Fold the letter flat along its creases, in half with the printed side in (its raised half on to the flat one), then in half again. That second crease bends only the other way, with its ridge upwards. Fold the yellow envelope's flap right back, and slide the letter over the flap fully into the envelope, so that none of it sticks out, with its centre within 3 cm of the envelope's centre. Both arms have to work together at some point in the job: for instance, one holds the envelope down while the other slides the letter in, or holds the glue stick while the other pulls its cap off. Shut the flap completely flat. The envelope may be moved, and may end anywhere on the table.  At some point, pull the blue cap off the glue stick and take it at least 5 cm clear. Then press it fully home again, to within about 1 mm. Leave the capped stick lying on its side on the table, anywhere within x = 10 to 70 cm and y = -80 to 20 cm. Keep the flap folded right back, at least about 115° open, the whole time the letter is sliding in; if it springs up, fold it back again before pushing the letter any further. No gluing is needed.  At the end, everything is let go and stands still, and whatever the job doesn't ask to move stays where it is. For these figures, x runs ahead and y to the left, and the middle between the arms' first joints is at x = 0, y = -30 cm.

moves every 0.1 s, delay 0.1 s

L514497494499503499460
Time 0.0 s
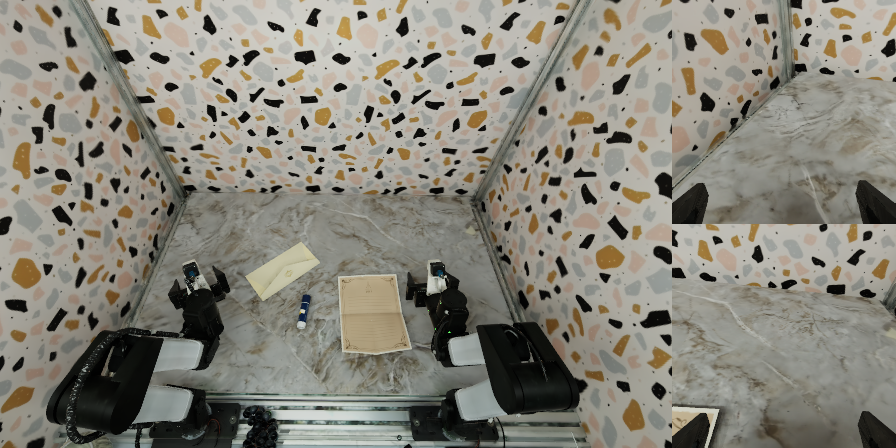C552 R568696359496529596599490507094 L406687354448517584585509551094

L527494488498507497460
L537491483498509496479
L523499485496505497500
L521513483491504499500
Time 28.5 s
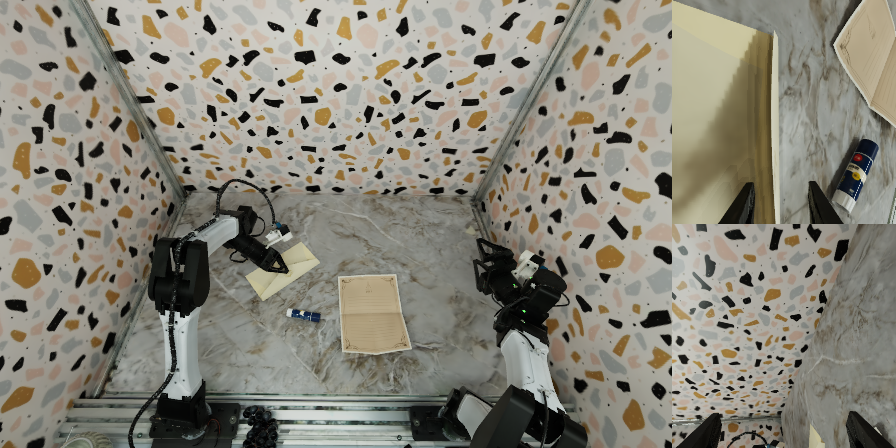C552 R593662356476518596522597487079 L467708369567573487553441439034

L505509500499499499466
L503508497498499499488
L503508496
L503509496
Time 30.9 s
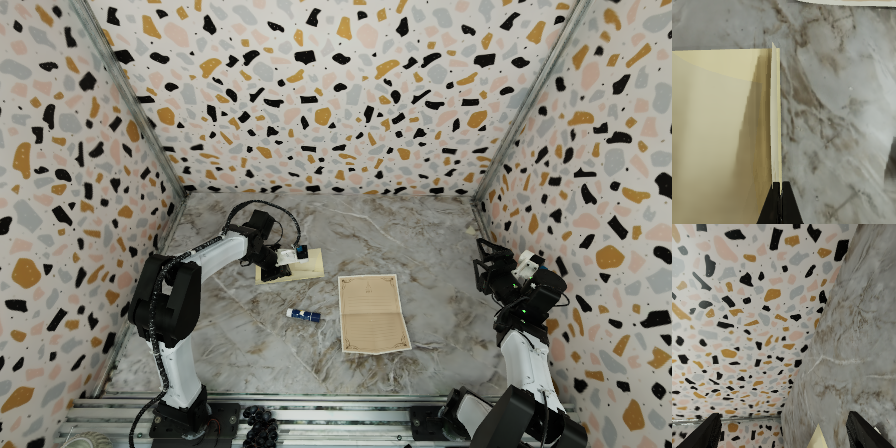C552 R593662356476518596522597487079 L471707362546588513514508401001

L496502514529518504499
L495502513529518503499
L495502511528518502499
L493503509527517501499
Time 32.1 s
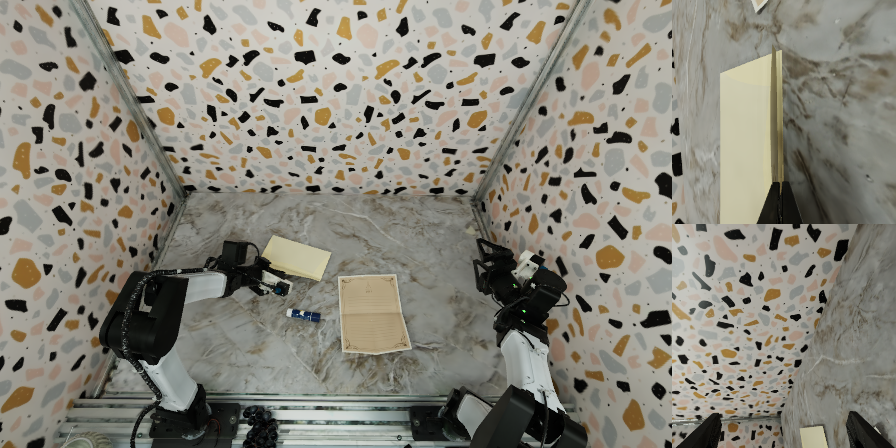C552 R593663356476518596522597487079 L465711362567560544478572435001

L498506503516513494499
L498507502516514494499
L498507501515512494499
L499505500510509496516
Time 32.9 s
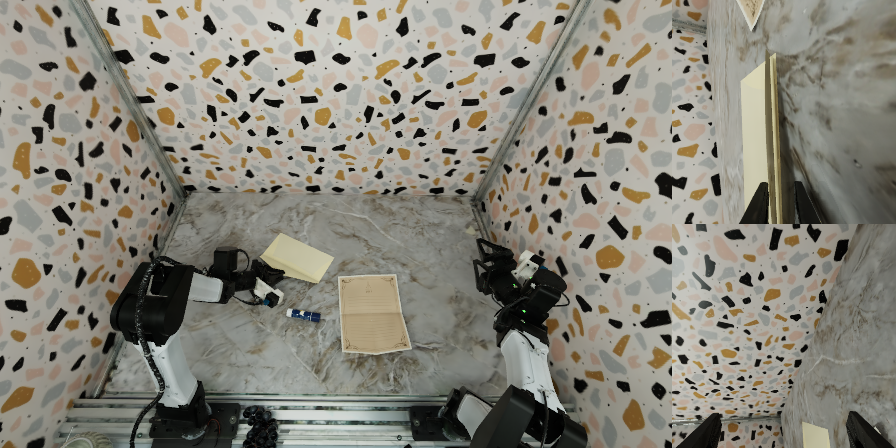C552 R593663356476518596522597487079 L463714362579545542475586455016

L500500502
L500501502
hold
hold
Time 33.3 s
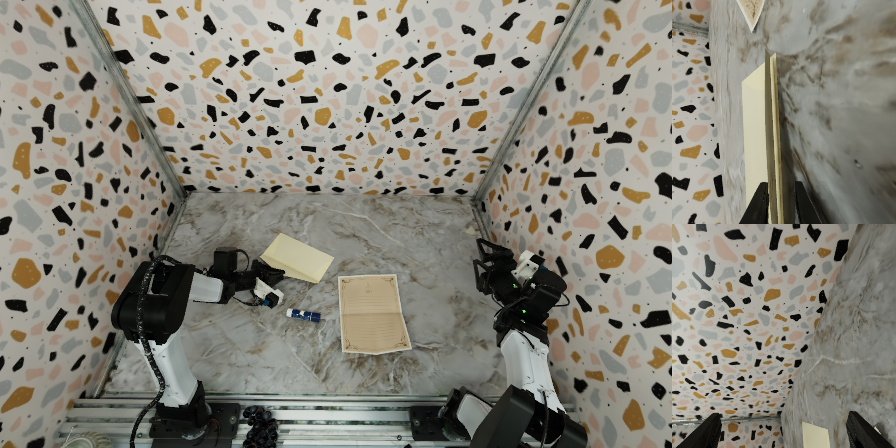C552 R593663356476518596522597487079 L463715362579544542475587457016

L500498502
L500498502
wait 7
L487490495
L475482489502500500500
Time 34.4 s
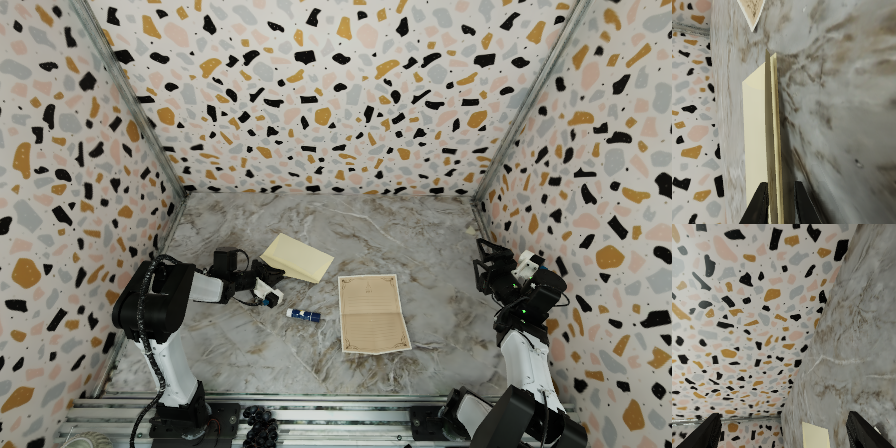C552 R593663356476518596522597487079 L463714363580543542476587457016

L478470478502502499523
L490462466501504498523
L514461454498508496512
L527464450495509495500
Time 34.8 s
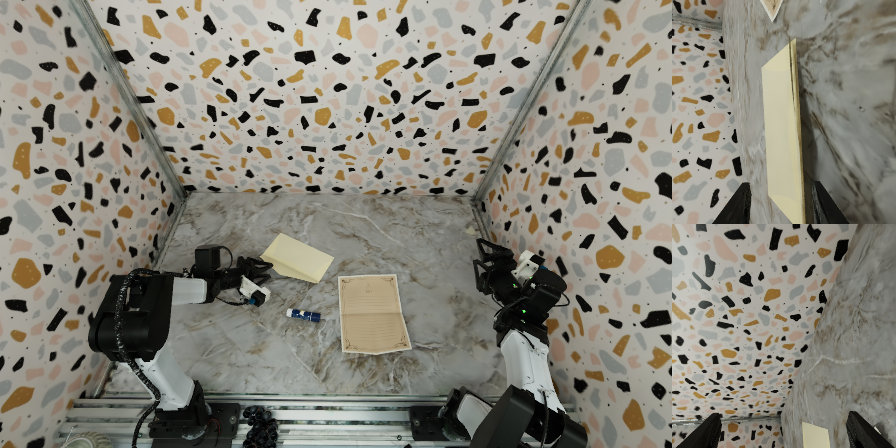C552 R593663356476518596522597487079 L455704360579540546477589462039

L534476450493509495500
L537486452492508495500
L532495456491506495500
L530501459491505495500
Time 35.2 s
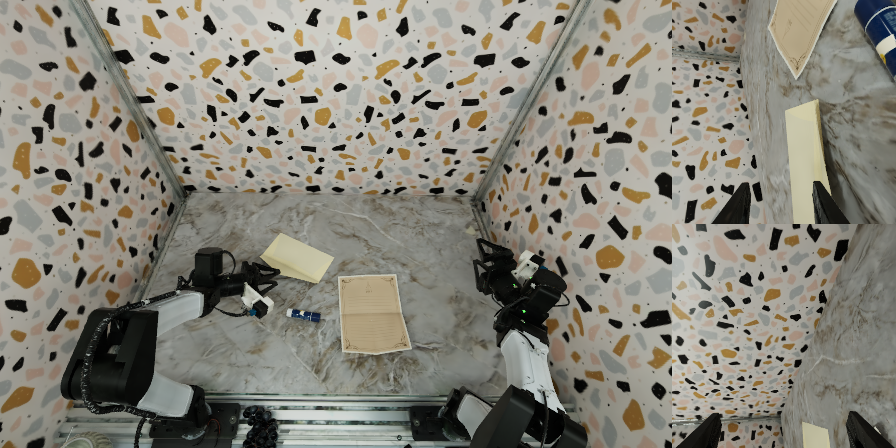C552 R593663356476518596522597487079 L465694347585536538477591464039

L530502462494504495500
L529503465496504495500
L528505467497503496500
L527506471498501497500
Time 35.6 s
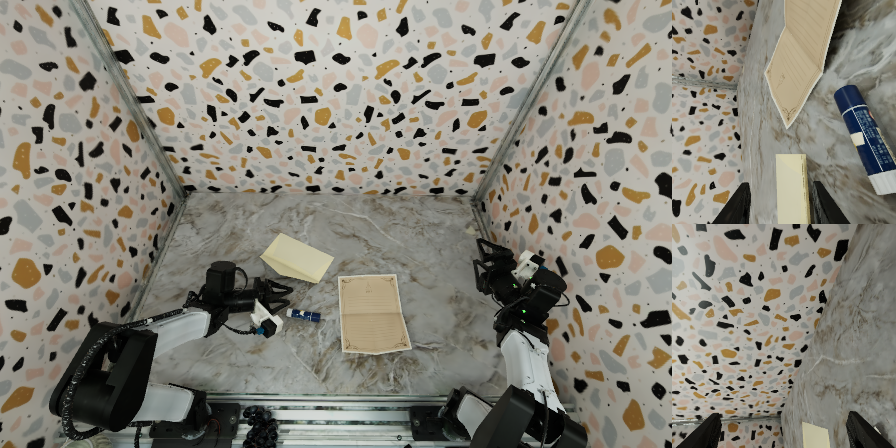C552 R593663356476518596522597487079 L474695333590534528479589460039

L527507472498501497500
L527506473499500496500
L527504475500500496500
L525504477500499496500
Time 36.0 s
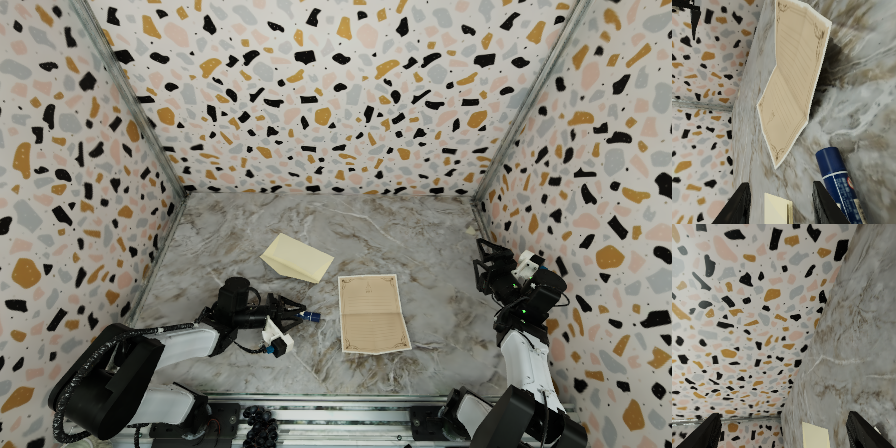C552 R593663356476518596522597487079 L483697322593532520479588458039

L517502487501497497500
L513501491501496497500
L512500492501496497500
L512501491501497498500
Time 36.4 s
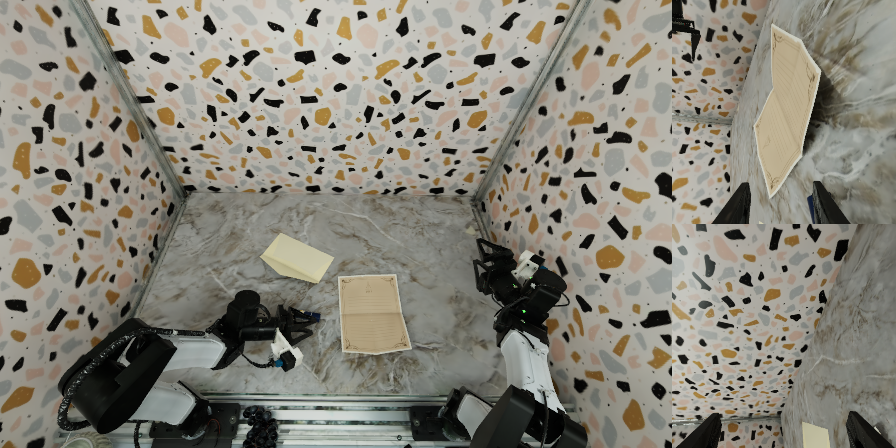C552 R593663356476518596522597487079 L490699315594529517480588458039

L510501490501498498500
L507500494501497498500
L505501495501497499500
L505502495501497499500
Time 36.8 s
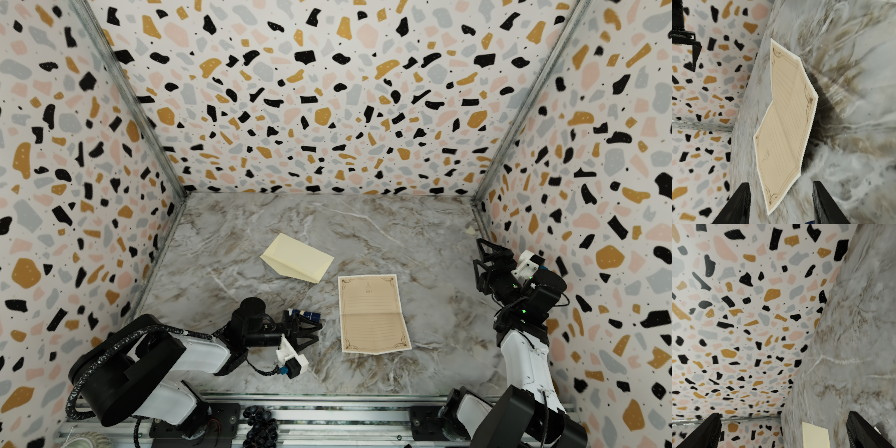C552 R593663356476518596522597487079 L493699312595528515481589458039

L505502495501497499500
L505503494
L504501495500497499500
L502500498501497499500
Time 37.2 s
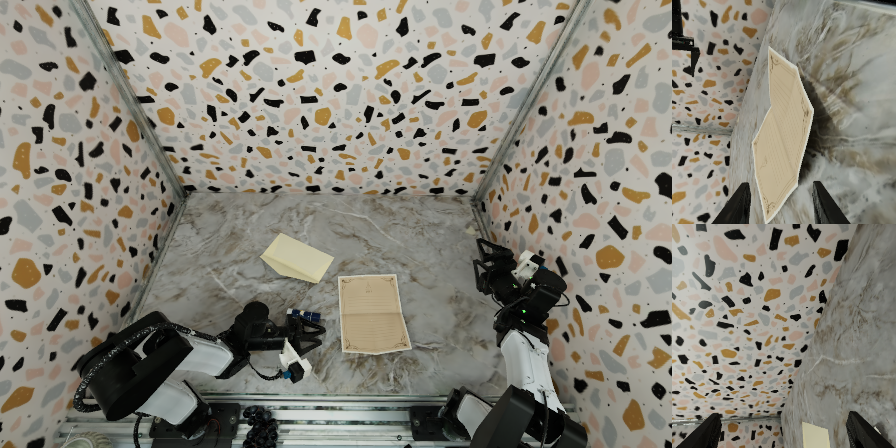C552 R593663356476518596522597487079 L495700309595527514481589458039

L499500500501497499500
L498501500501497500500
L498501500500497500500
L498501500500497500500
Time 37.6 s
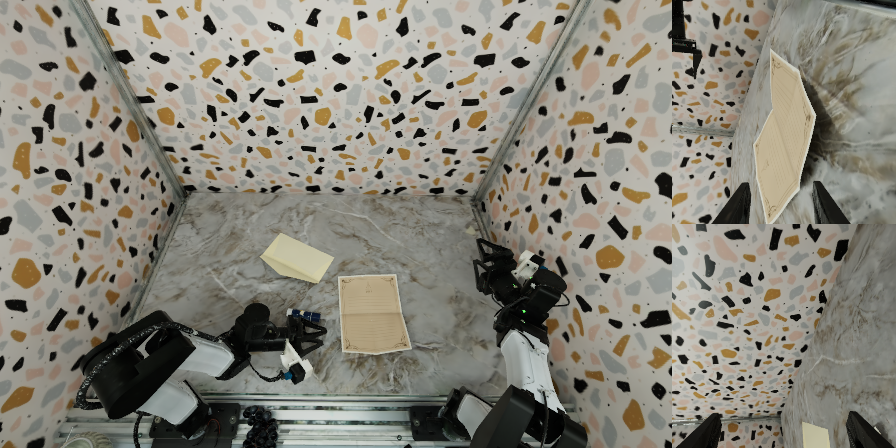C552 R593663356476518596522597487079 L496700309595526514482589459039

hold
hold
hold
hold
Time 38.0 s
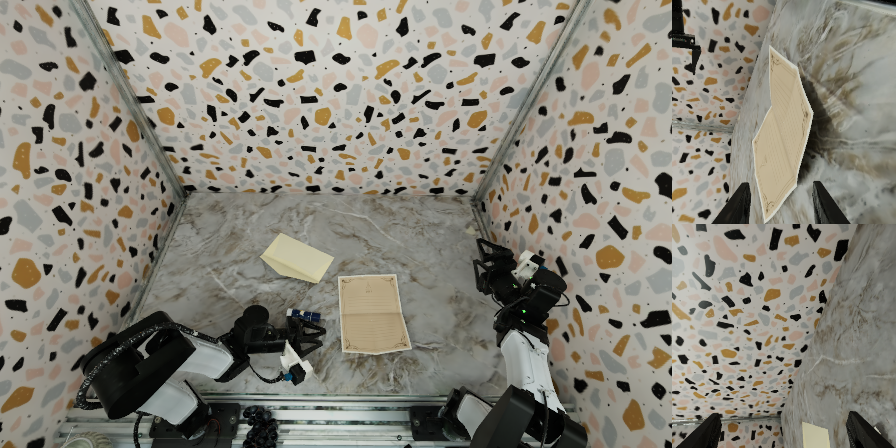C552 R593663356476518596522597487079 L496700309595527516482589458039

hold
hold
hold
L508508496500498500500
L516517494501495500500
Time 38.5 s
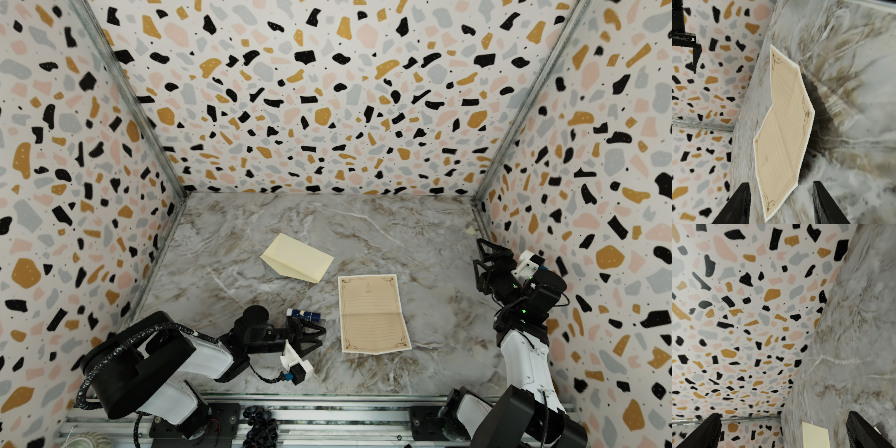C552 R593663356476518596522597487079 L496700309595526517483589458039

L522524493501493501500
L522522498502490499500
L521507509504490496500
L520498516505492495500
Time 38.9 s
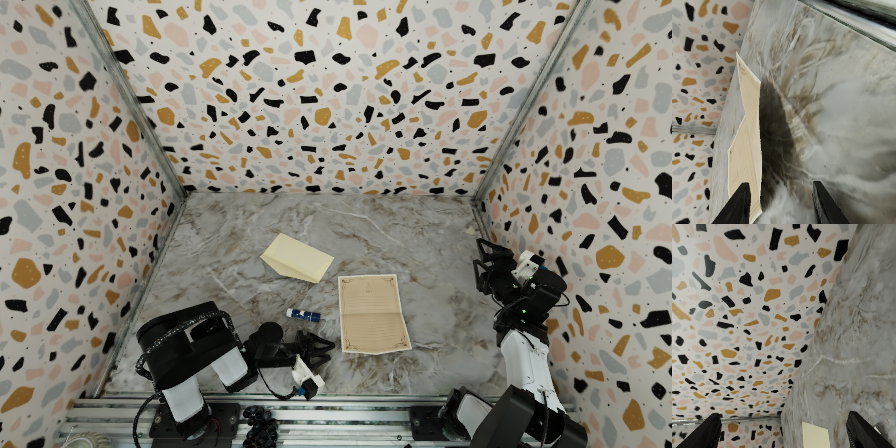C552 R593663356476518596522597487079 L502711303593532517478587455039

L521490521505494494500
L521490519504495495500
L519497514502497497500
L518501510
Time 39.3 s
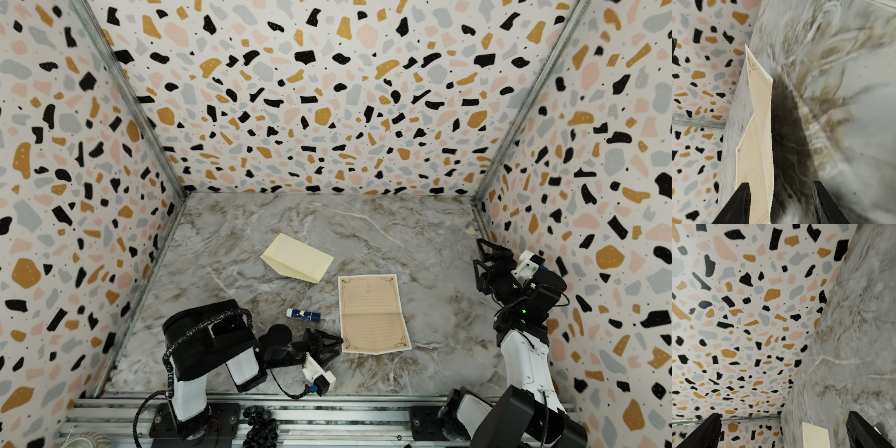C552 R593663356476518596522597487079 L508710307593528523484589457039

L518494510502499498500
L517485510502499497500
L511490509497497496482
L505497507492496496482
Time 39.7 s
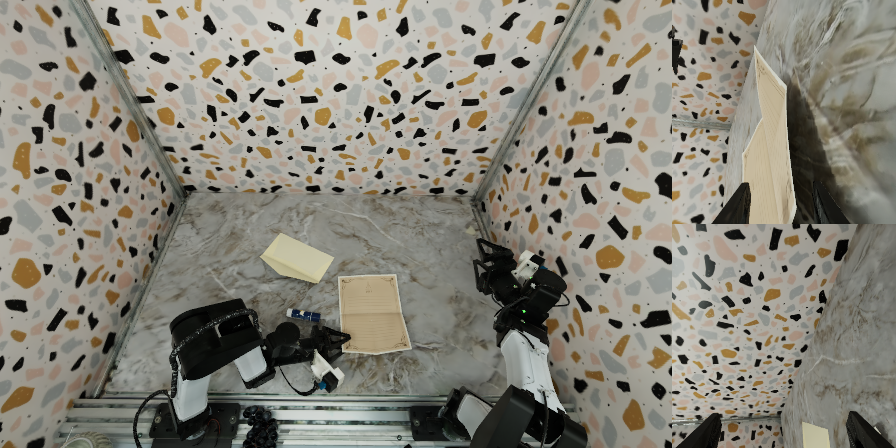C552 R593663356476518596522597487079 L513708309594525524487590459035

L503498507489496495475
L503495508488495493484
L503491509489495491487
L503491508488495490495
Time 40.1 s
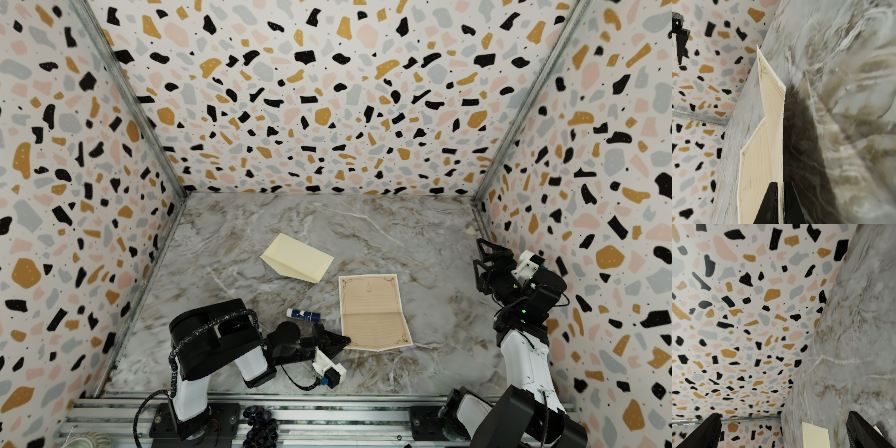C552 R593663356476518596522597487079 L513706310594522526493587451003

L502488509486497492500
L501484509485498494500
L501482511485498495500
L501481512485498495499
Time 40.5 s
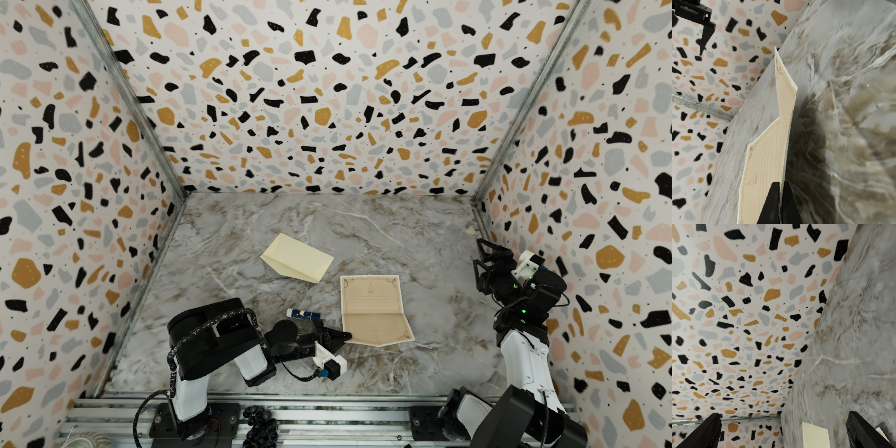C552 R593663356476518596522597487079 L514701312595517527503581441001

L504483514481497496499
L506485516477495497499
L508484518474494497499
L508485520472493498499
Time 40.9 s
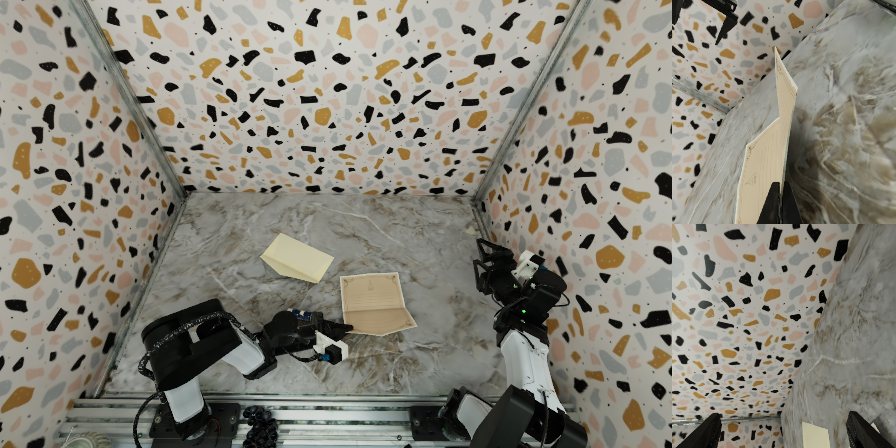C552 R593663356476518596522597487079 L515694315594517528509569428001

L506489521471492498499
L505492522470492498499
L504497522470492498499
L503499523470491498499
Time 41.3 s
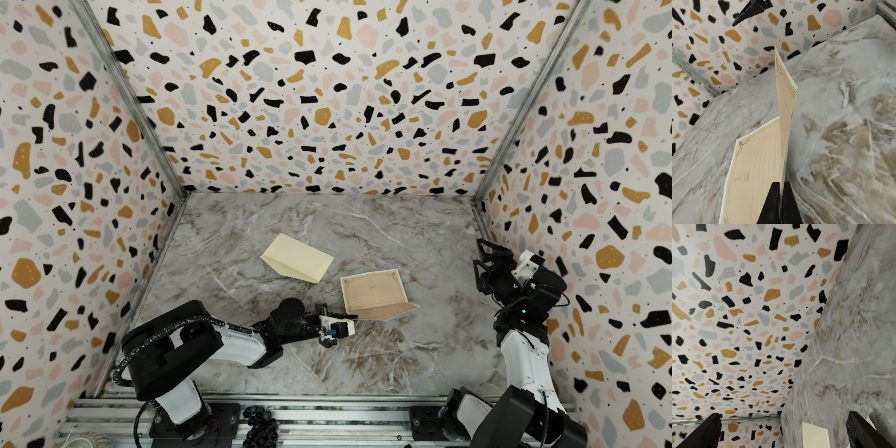C552 R593663356476518596522597487079 L518689321593521531518548414001

L502499522470492497499
L502499522471492496499
L501499522471492494499
L502501522472492494499
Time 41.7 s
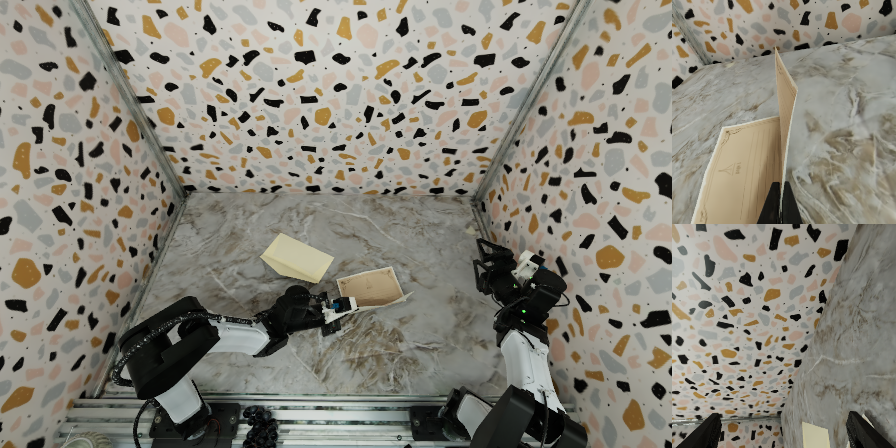C552 R593663356476518596522597487079 L518688328590527533528521406001

L501502522472492493499
L500503522472492493499
L499501522473492491499
L499500522473492490499
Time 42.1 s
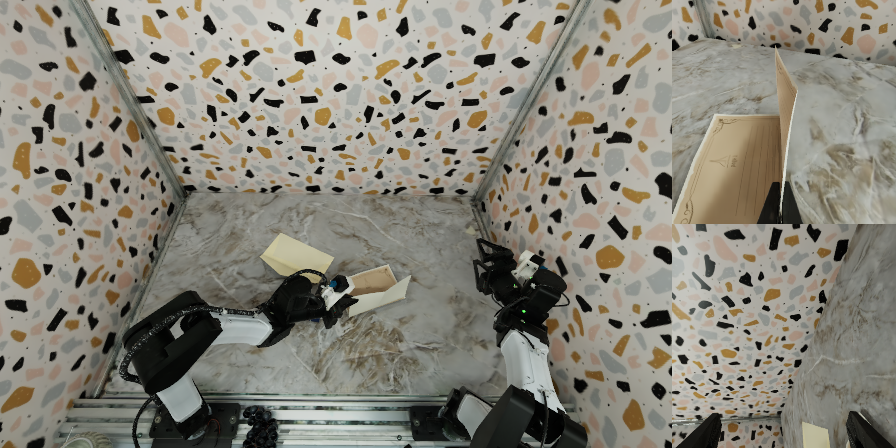C552 R593663356476518596522597487079 L518688335589530534537494407001

L499500521474492489499
L499499521475492489499
L498498521476492487499
L498496521477492486499
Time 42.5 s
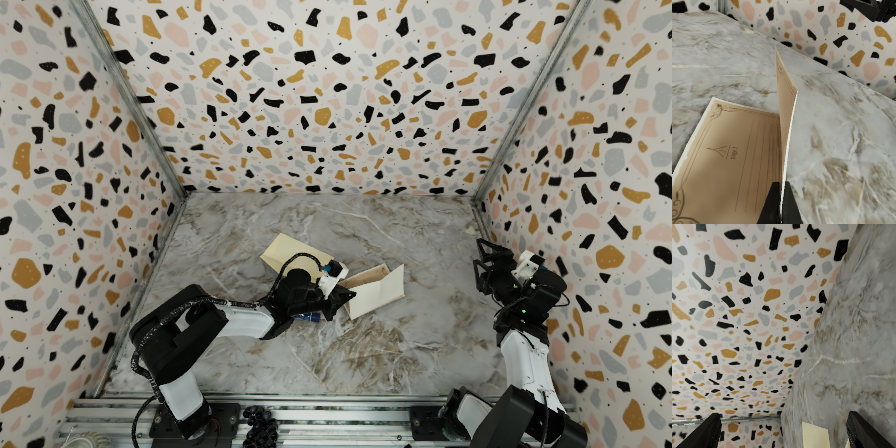C552 R593663356476518596522597487079 L517689341588532535545466417001

L498496520478492485499
L499495520479492484499
R485501499501496501500 L499494519481493484499
R469501498503492503500 L499494518483493484499
